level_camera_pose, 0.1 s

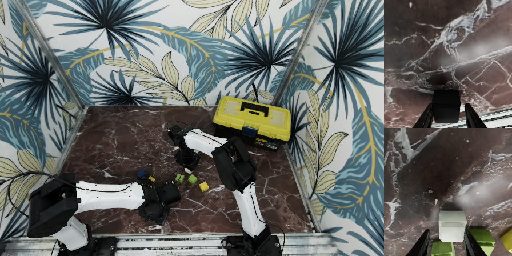R -12 850 446, 1 100 0, 84 -1 -54, 41. L -131 856 225, 0 100 -1, 94 0 -34, 41. Camera 881, 1 78 62, 100 -1 0
R497712362501600500584499446041 L467714306500600499594500466041

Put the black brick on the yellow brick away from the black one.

R499715361501600498584498446041 L467715306499600499594500465041
